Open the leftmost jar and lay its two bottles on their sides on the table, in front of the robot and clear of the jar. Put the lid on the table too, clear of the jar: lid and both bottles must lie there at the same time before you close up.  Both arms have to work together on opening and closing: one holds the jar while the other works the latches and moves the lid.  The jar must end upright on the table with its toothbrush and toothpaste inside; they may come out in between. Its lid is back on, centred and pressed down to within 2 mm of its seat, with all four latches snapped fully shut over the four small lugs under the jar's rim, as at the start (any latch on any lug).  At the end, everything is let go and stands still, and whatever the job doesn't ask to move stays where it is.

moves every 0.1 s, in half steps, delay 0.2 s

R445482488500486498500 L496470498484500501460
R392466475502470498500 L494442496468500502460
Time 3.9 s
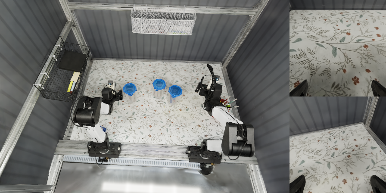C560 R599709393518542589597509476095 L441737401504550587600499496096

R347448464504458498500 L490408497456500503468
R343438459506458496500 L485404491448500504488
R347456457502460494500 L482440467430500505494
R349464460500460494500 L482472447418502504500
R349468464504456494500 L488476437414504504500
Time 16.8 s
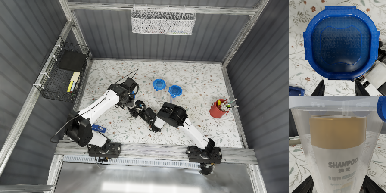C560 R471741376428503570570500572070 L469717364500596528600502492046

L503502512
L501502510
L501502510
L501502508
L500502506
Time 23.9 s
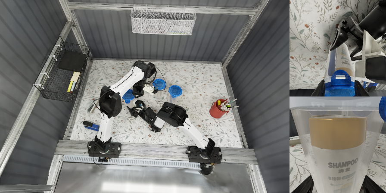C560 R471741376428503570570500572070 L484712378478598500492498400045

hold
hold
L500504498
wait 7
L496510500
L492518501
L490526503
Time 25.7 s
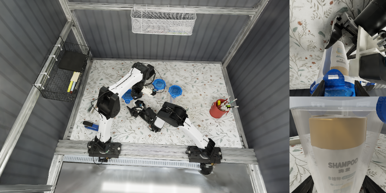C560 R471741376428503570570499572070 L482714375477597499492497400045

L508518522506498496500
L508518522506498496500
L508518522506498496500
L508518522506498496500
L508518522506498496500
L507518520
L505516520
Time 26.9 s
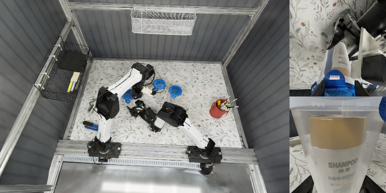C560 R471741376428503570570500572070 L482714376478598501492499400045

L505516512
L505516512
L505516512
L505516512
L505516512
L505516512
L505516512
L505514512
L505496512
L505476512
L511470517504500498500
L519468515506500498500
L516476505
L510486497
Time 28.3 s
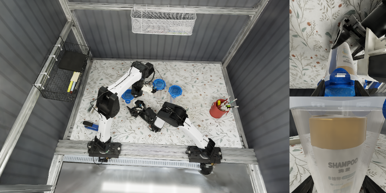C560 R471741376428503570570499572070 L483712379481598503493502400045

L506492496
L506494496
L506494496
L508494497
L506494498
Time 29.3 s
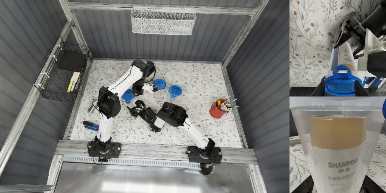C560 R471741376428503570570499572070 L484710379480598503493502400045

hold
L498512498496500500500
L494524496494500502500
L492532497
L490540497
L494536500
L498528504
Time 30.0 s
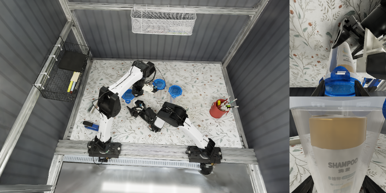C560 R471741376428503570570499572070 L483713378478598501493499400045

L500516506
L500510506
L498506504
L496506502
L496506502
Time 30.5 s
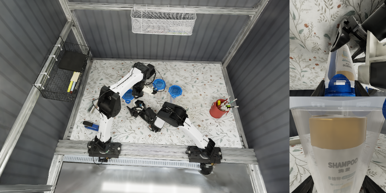C560 R471741376428503570570500572070 L483716378478598501493499400045

L496506500
L496502500
L496498502
L498496502
L498494500
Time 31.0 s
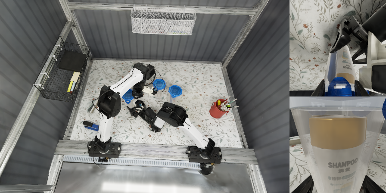C560 R471741376428503570570500572070 L483717378478597501493499400045

L500494498
L500494498
L500494500
L500494500
L500494500502500500460
L500494500502500500460
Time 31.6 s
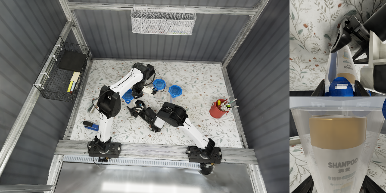C560 R471741376428503570570500572070 L483717378478598501493499400045

L500496500502500500469
L500498500502500500469
L500498500502500500469
L502496500499500486490
L504496498498500470490
L506494498497500458490
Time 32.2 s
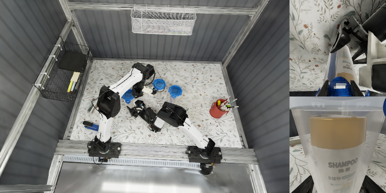C560 R471741376428503570570500572070 L483717378479598501492499400033

L510494501497500450490
R504500502 L514494503496502446490
R504502504 L520496505496502444490
R504502504 L522496504496502442490
R504502504 L522494504496502440490
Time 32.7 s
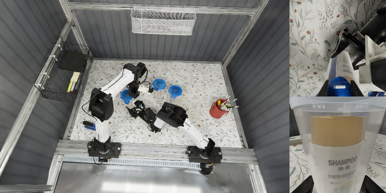C560 R470740375427503569569498573070 L481716377505600500494500400033

R504502504 L523498506495504456490
R504502504 L523500506496504470490
R504502504 L521504507497504484490
R504502504 L518504505499504486490
R504502502 L518504505499504488490
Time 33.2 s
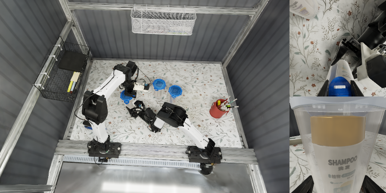C560 R470740375427503569569498573070 L482715377525597498494500400033

R504502502 L518504505497502488490
R504502502 L516504503497502490490
R504502502 L514504501497502492490
L514504501498502494490
L512504501
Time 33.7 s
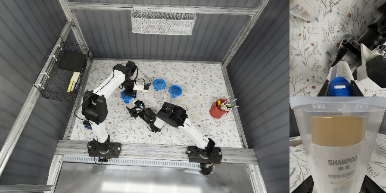C560 R471740376428503569569500572070 L482715377527596498493500400033

L510504501
L506504500
L504502500
hold
hold
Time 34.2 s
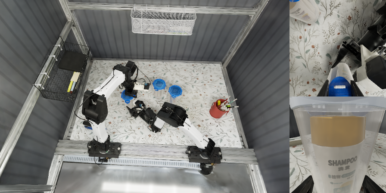C560 R471740376428503570570501572070 L483715378529596497493499400033

L500484500500500500527
L500464500500500500527
L498448500500500500523
L490440497
L435464492497498510500
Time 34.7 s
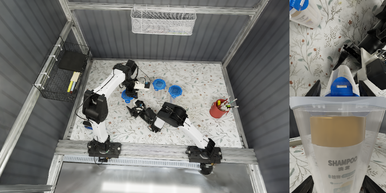C560 R471740376428503570570501572070 L486711379534594499492501400058

L385490492495498512500
L345506493493498515500
L329506490495500514500
L366510481499504512500
L402520473501508510500
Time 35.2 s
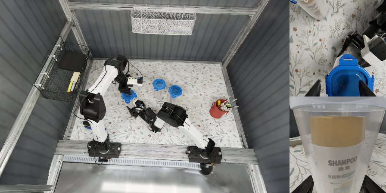C560 R471740376428503570570500572070 L469708383534594498496499400058

L444516470501510510500
L468506476501508510500
L481492485505506510500
L481490485503502510500
L481490483501500510500
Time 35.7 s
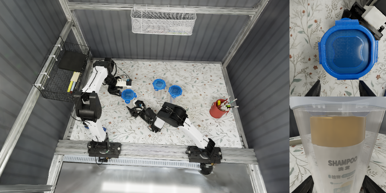C560 R471740376428503570570500572070 L459712382534594496493499400058

L481490483501500510500
L481492483501500510500
L483496485499498510500
L485502489497498508500
L489506493496498506500
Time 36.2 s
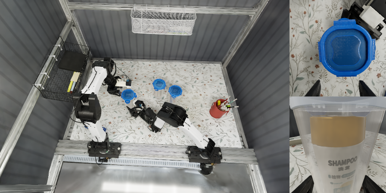C560 R471740376428503570570500572070 L458710381532595499492501400058

L494506496
L498504498
hold
hold
hold
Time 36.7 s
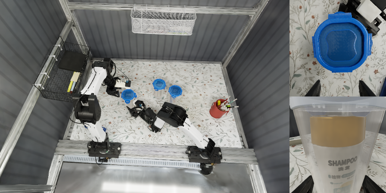C560 R471740376428503570570500572070 L456711380529596497492500400058

L506512496500496498500
L507522489500492498500
L512528493500492498500
L516524505506494498500
L517514515508498497500
L515512515508498497500
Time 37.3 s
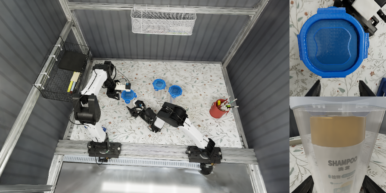C560 R471740376428503570570500572070 L456715377529596495496496400058

L515502515508500497500
L513500511506500498500
L513498509506500498500
L511498509
L511498507
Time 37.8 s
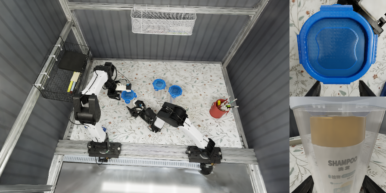C560 R471740376428503570570500572070 L456717377529596496497497400058

L511496507
L510496505
L508496503
L504498502
hold
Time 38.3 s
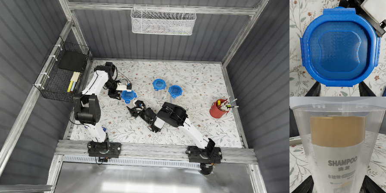C560 R471740376428503570570500572070 L458717378529596498496499400058

hold
hold
hold
L502500500500500498460
L502500500500500498460
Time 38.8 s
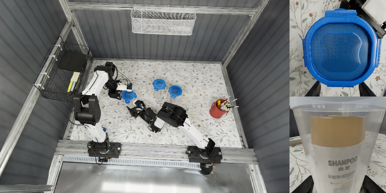C560 R471740376428503570570500572070 L458717378529596499496500400058

L502500500500500498461
L500500500500500500469
L500498500500500500469
L500500500500500500469
L496498500501500514490
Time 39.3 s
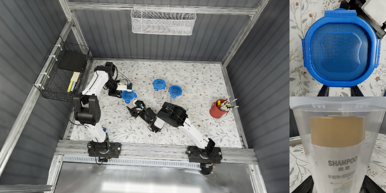C560 R471740376428503570570500572070 L458717378530595499496500400033

L492498499502500530490
L488496501503502544490
L484496501502502552490
L480496501500500556490
L476498504500498558490
L474498504500496560490
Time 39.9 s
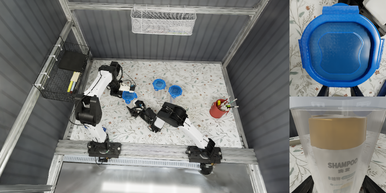C560 R471740376428503570570500572070 L458716378511599501495501400033

L472496502500496562490
L474498504499496548490
L476502504498496534490
L476504504498496522490
L480506505497498516490
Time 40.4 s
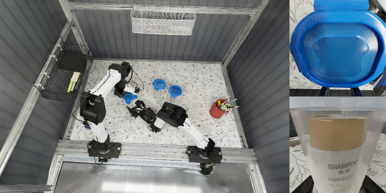C560 R471741376428503570570500572070 L458715378486599502495501400033

L480506505497498516490
L480506507497498516490
L482506505499498514490
L484504505501500512490
L488502503501500508490
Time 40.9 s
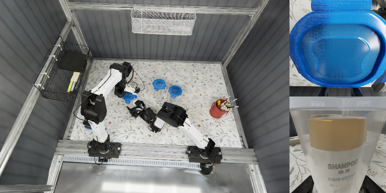C560 R471741376428503570570499572070 L457716378483598501496500400033

L490502501
L492502501
L494500500
L494500500
L494500500
L494500500
L494500500
L496500500
L496500500
L496500500
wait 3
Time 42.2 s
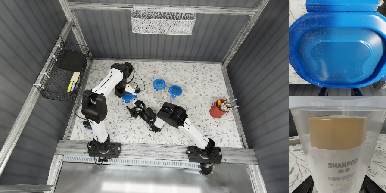C560 R471741376428503569569499572070 L457716378480598501495500400033

hold
L498480500500500500527
L498460500500500500527
L498442500500500500523
L516434495501500492500
L540456501503462482500
L557480510504420476500
L570500521510386467500
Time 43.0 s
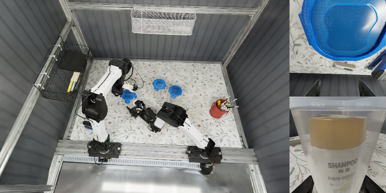C560 R471741376428503569569500572070 L453706381473596503499503400058

L578508523513368461500
L579502519515360459500
L584494520515354457500
L588494524513352459500
L588498524509350459500
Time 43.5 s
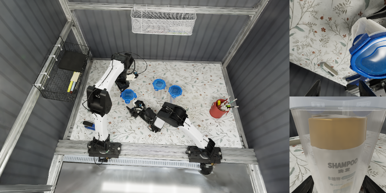C560 R471741376428503569569500572070 L459707389481598499565512425058

L579514511500376466500
L570526497492400472500
L559520488490436477500
L553508490494462478500
L549496491498482478500
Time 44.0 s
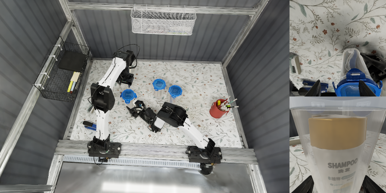C560 R471741376428503569569500572070 L465711393490599495599509486058

L547492491498490478500
L545492491498496478500
L545492491498498478500
L540492493501498480500
L534492496501500484500
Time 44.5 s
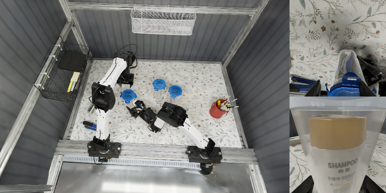C560 R471741376428503569569500572070 L466712392493600493600506495058

L526492498501502488500
L516492499503502492500
L508492501504500496500
L502492504
L498492500
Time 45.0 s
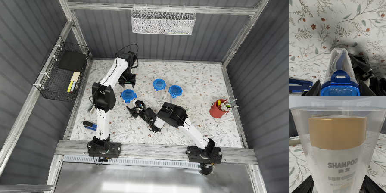C560 R471741376428503569569500572070 L470712391500600492600500495058

L498492500
L498492500
L498494500
hold
hold
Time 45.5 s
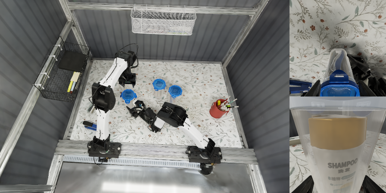C560 R471741376428503569569500572070 L471711392501600494600499495058

hold
L498512496494502502500
L499524490488502505500
L499534488488502505500
L499542486490502503500
L497546488490502503500
L497540492492502503500
L500520500
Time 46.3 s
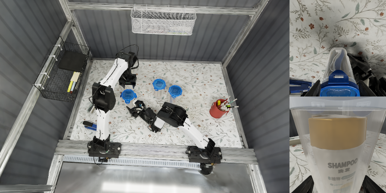C560 R471741376428503569569500572070 L470715389499599490600500495058

L500514502
L498514498
L498514498
L498514496
L498514496
L498510496
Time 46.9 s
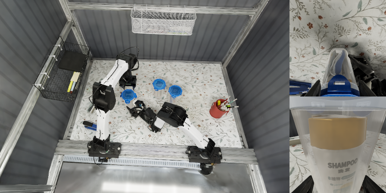C560 R471741376428503569569500572070 L471716390499600490600500495058

L500506500
L500506500
L500506500
L500506500
L500504500
L500506500
L500504500
L500504500
L500504500
L500504500
hold
